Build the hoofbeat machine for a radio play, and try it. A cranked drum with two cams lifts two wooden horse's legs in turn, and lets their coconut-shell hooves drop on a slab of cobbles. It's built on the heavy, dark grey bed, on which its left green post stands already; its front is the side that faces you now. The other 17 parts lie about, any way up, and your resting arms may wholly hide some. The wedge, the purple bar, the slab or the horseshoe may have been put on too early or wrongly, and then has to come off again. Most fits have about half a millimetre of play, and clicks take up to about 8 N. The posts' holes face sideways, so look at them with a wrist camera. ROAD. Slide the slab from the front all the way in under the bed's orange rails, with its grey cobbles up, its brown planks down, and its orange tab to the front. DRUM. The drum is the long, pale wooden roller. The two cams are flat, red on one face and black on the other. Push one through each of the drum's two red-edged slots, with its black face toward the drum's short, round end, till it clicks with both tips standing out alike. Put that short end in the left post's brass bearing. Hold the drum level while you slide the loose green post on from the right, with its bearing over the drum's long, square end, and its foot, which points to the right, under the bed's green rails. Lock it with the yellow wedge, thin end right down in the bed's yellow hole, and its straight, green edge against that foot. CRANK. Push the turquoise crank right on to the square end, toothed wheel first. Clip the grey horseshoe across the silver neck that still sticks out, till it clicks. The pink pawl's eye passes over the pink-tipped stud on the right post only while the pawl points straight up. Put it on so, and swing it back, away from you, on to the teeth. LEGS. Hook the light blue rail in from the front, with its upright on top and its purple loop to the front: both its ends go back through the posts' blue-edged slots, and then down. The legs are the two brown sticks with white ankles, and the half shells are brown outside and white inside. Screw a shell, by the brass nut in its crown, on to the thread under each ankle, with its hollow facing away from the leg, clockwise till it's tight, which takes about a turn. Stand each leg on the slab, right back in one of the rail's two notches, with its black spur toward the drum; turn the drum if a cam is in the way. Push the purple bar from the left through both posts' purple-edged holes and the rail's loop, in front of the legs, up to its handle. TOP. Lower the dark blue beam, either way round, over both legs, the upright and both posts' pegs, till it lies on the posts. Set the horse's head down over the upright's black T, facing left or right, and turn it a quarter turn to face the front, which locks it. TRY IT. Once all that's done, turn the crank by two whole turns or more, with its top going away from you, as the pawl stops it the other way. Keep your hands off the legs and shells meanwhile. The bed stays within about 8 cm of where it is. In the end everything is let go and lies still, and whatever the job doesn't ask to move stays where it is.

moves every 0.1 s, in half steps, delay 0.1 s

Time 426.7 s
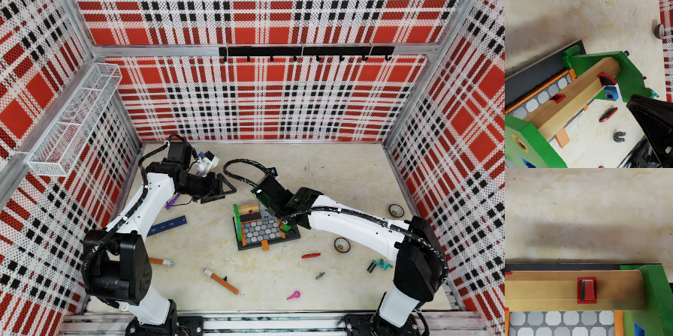C550 R514685364487580558598502518000 L480669369576562518564426482053

R497504501
R497504501
R497506501
R497506501
R497504501
R499504502
R499504502
R499504502
R499506502
R499506502
R499504502
hold
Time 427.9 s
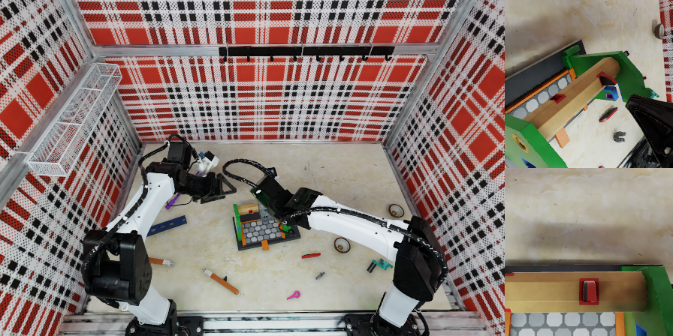C550 R514685364487580559598502519000 L480669369576562518564426482053

hold
hold
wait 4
R516480489495488497500 L505494468513514505483
R532458477489476491500 L510490436525528512483
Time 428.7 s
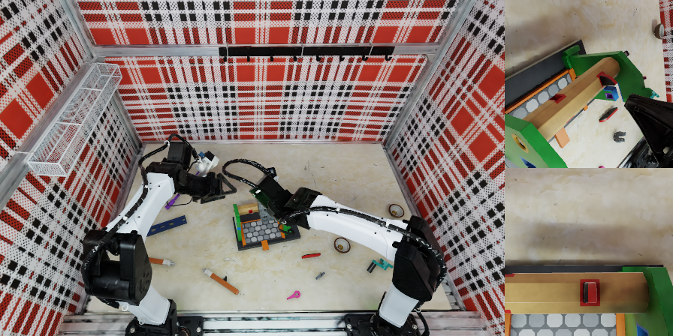C550 R513685364487580558598502519000 L480669369576562518564426481045

R550420458486456492500 L520486391546548520491
R566382443485442494500 L531480360562562525500
R573372434491432499500 L551498365574568525500
R570388428495424501500 L566520383579568523500
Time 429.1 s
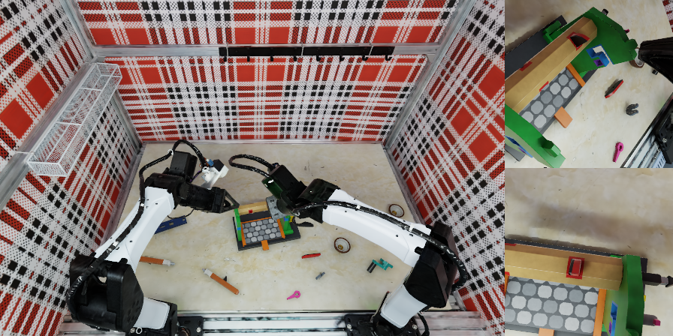C550 R520674361480583552593500535000 L485666352575564514562438451037

R562432437496438500500 L588556424578560518500
R552464451498452499500 L605572464577554510500
R527490465496468500500 L615580498574544504500
R513504470496478500500 L621578520574538497500
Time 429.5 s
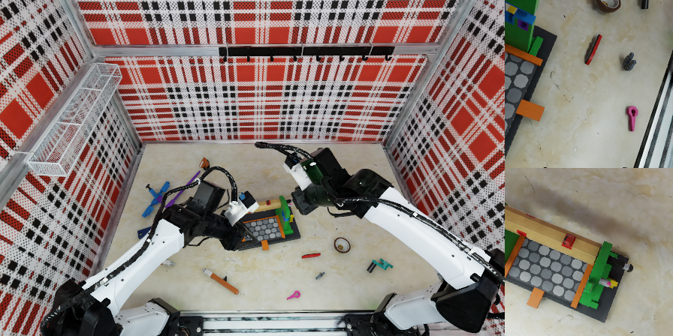C550 R530659357466581548583501556000 L500676333574567507541464416037

R503514474494484499500 L623582531570534492500
R502516476493488500500 L624582533564532489500
R503512479493492500500 L616574535556528487500
R505512480493494500500 L606564532550524485500
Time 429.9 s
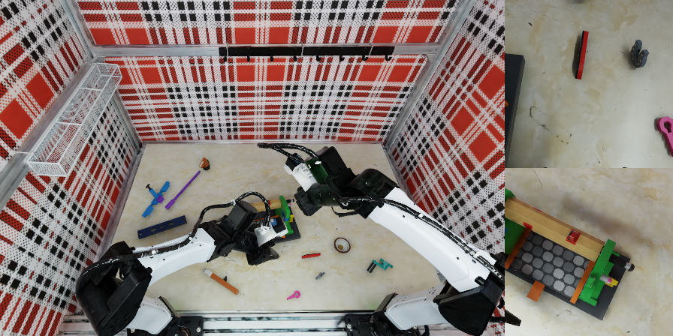C550 R530660355464582545579501562000 L520698330573568505518488402037

R505508484495496501500 L581546524534514490500
R504502489 L561536515520508493500
R503500495 L539508516514502492500
L530488520512500491500
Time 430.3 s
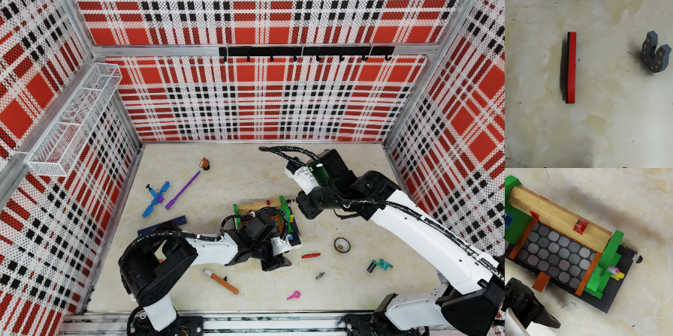C550 R530660353463582543577502563000 L528709330573569504511495401037

L525474521513498489500
L523472520512498491500
L519476518511498493500
L519476516510500492500
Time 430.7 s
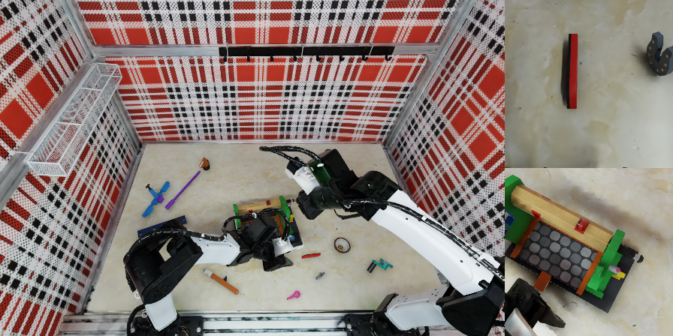C550 R530660353462582542577503563000 L529709331573568506511497401037

L517480515509500493500
L511486509506500494500
L504494505
hold
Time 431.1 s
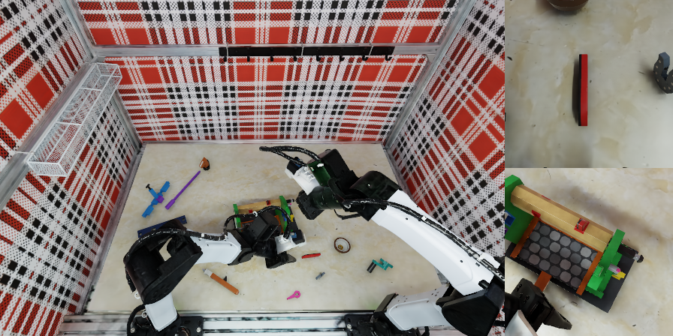C550 R530660353462582542577503563000 L531706332576565508511500401037

hold
hold
L498502499
L498502499
L498504499
L498502499
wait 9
L512516503
L525528505501498498500
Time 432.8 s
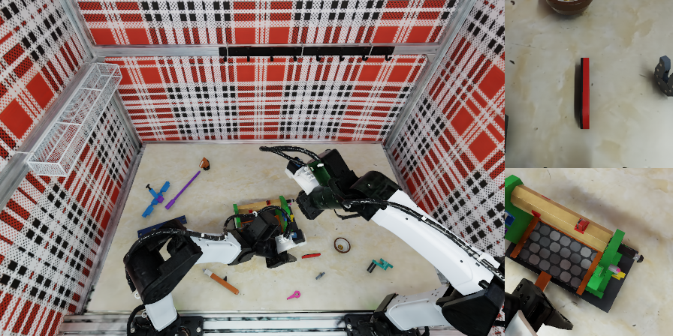C550 R530660353462582542577503563000 L532706333576565509511500401037

L539540509
L550534510
L551518516504496493500
L547508518504496493500
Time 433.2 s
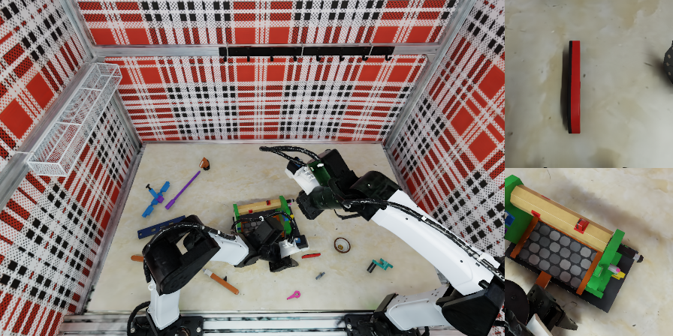C550 R530660353462582542577503563000 L536716332574567506510499400037

L540504514504496493500
L535508511501498494500
L524504507500498496490
L518498508500496496490
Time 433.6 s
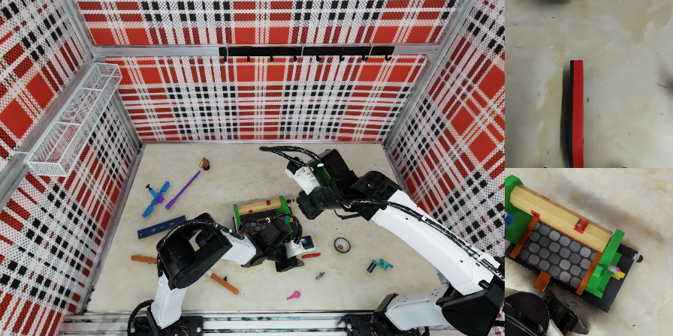C550 R530660353463582542577503563000 L541718333575565507509500400032

L510500503498496499495
L508500502
L508500502
L508500502
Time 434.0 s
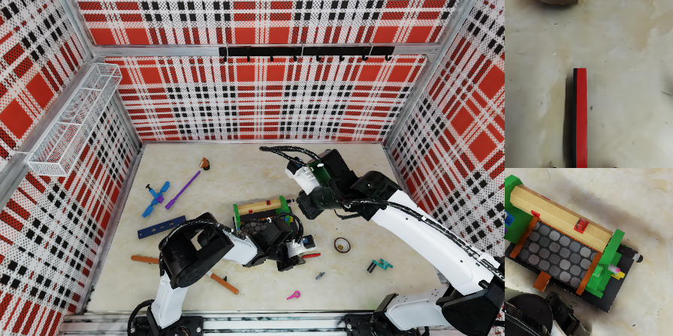C550 R530660353463582542577503563000 L541718333575565507510500400027

L506500501
hold
hold
hold
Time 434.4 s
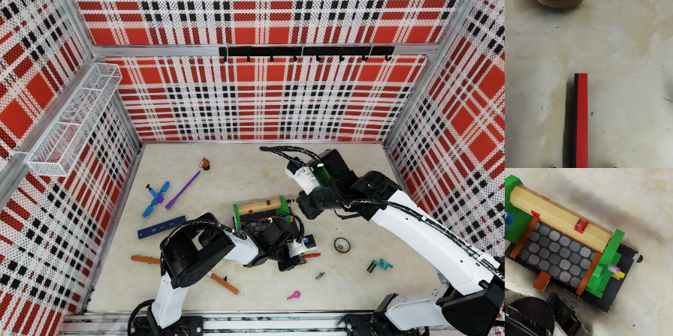C550 R530660353463582542577503563000 L542718334575565508511500401027

hold
L500500500502500501473
L500500500502500501473
L500500500500502500491
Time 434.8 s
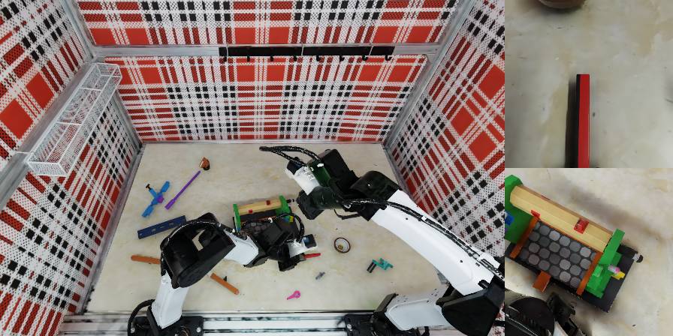C550 R530660353463582542577503563000 L542718334575565509511500401007

L500500500500502500493
L498500499500502500493
L498500499500502500493
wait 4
R487506502489476503500 L495480497498500503493
R473514503478452506500 L491460495495498504493
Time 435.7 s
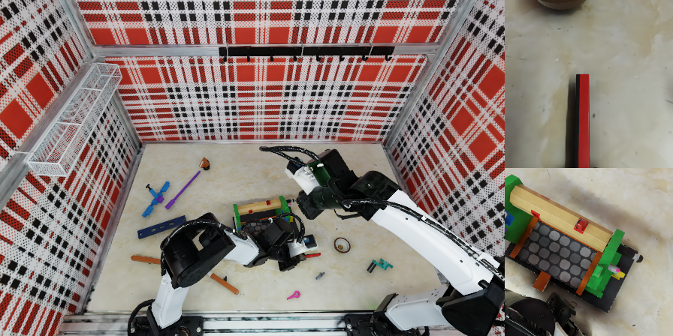C550 R530661353462583542577503564000 L542718334575565509511500401007

R458518512469426521500 L475452495487482514493
R443510515463408539500 L462446498481468517493
R441500514470410555500 L439444506475440527493
R438492510476418565500 L417450507468418535493
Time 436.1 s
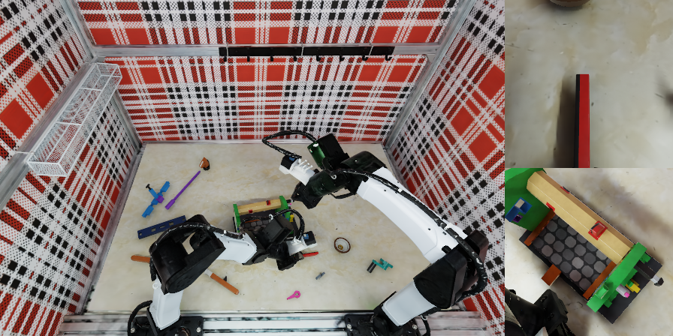C550 R527668361449585517558519579000 L539712333571570510518495402007

R452492500484440555500 L396452507467396541493
R463486499487460546500 L383452510470382543493
R473476491493476531500 L375452515481374540493
R480468486496484523500 L372454518492370537493
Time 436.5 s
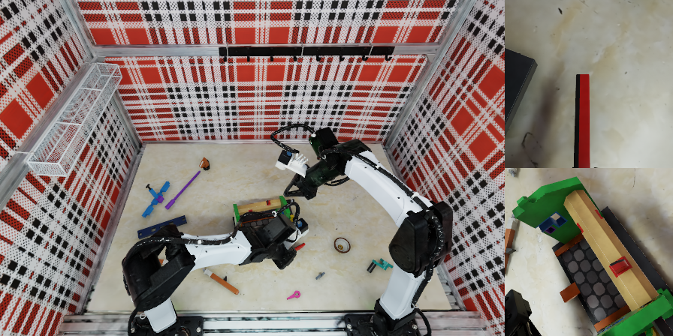C550 R521673366431572494530537588000 L527702335548584527564488424007

R483466481497488517500 L371456522506368529493
R487470483496492514500 L373454527521368524493
R489474484496494511500 L379452533536374514493
R490476485496494511500 L386448537549380508493
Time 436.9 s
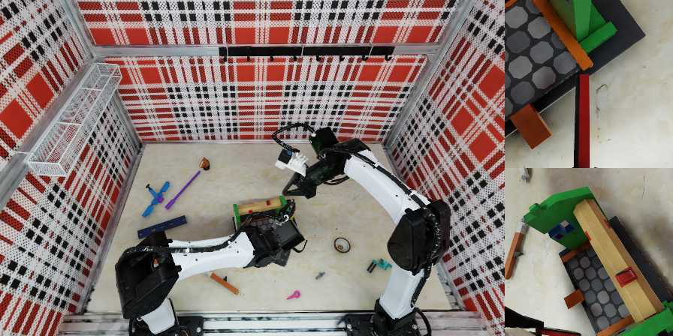C550 R520672365428569492527537589000 L515697337516586548596498472007

R492478486497496510500 L401456535552400503493
R494484490497496505500 L416464532552418503493
R498490492 L432476537541444505493
R500494496 L446482545531464507493
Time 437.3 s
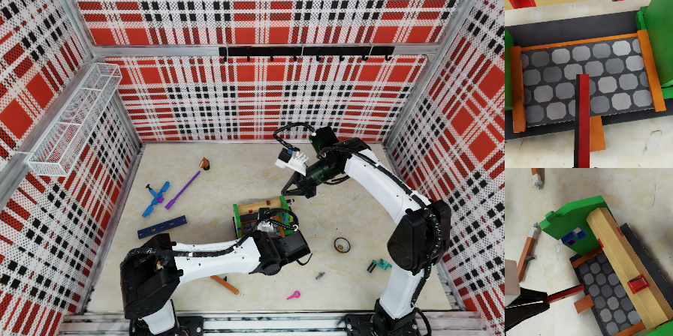C550 R519669364426567490524540589000 L506693341496577564600498509007

L456484548521480508493
R501504498 L460488548514488508493
R500504500 L465492535510492511493
L472494521509496512493
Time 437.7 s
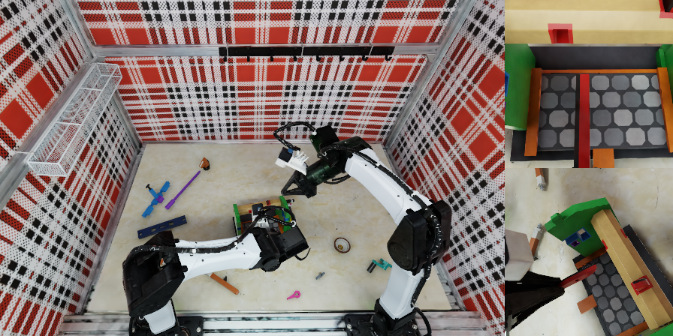C550 R519668364426566489523540589000 L503692346491573568598496518007

L476496509506496513493
L475496506507496511493
L474496505507496511493
L474496505507496511493
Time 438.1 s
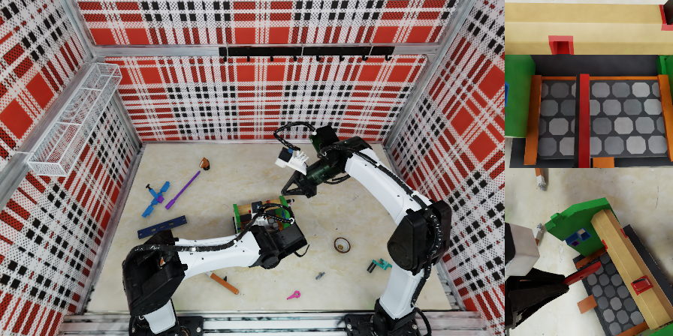C550 R519668364426566489523540589000 L503692347490572568598496518007

L476496505507496511493
L477500503506496510493
L479502500501498510493
L485504498499498506493
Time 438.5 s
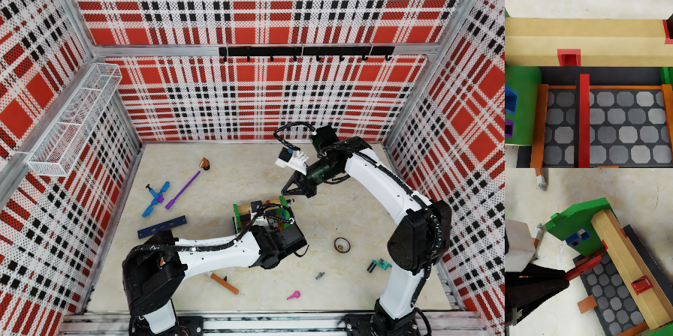C550 R519668364426566489523540589000 L501691348488570571598498519007

L489504498
L494502499
L498502499
hold
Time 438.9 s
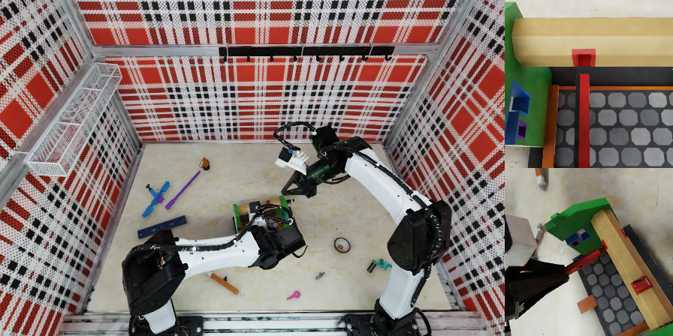C550 R519668364426566489523540589000 L499692348485570570598501520007

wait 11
L501498503
L500498507501500498493
L499500509
L501500510
L503500506
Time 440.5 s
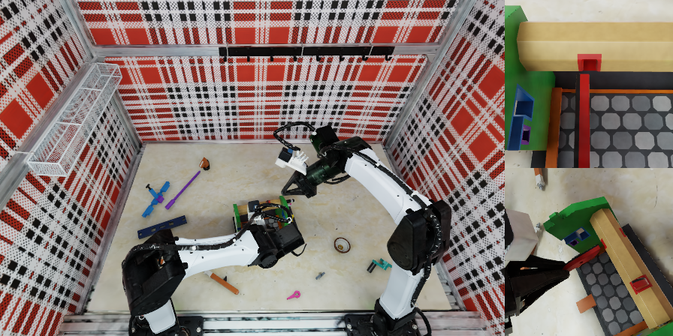C550 R519669364426567489523540589000 L499692349484569570598501521007

L505500503
L504500500
L504500500
L504500500
L504500500
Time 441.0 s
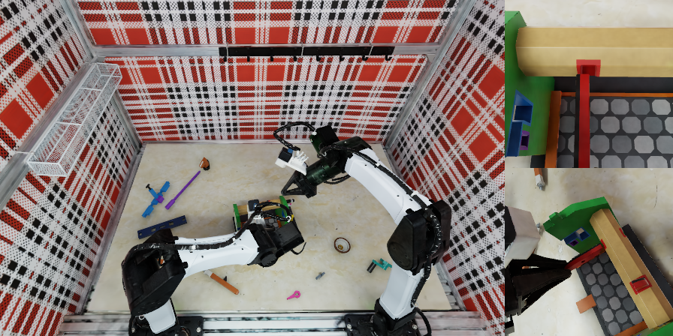C550 R519669364426567489523540589000 L499692350485569571598500521007

hold
hold
hold
hold
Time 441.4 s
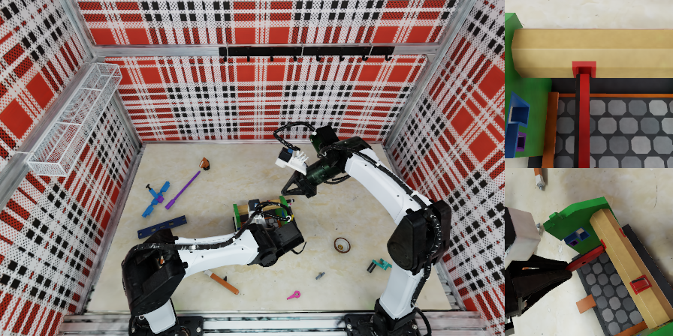C550 R519669364426567490523540589000 L499691350485569571598500520007

L499500502
L497500505
L497498510
L497498512
L497496512
L496494514
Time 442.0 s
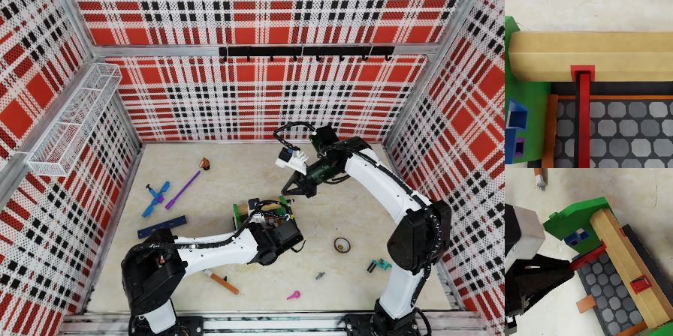C550 R519669364426567490523540589000 L499692351486570570598500520007

L496494514
L496492514
L498492511
L498492508
